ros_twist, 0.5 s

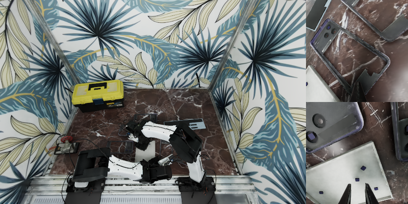R 209 -7 31, 1 2 -100, 91 -42 0, 21. L 123 -119 19, 59 -37 -71, -77 -52 -37, 0. Camera -110 -61 878, 62 -1 -78, -1 -100 0

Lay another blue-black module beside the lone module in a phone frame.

right_twist: {linear: {x: -0.003, y: -0.004, z: -0.018}, angular: {x: -0.04, y: 0.03, z: 0.00}}
right_gripper: {position: 0.021}
left_twist: {linear: {x: 0.000, y: 0.000, z: 0.000}, angular: {x: 0.00, y: 0.00, z: 0.00}}
left_gripper: {position: 0.000}
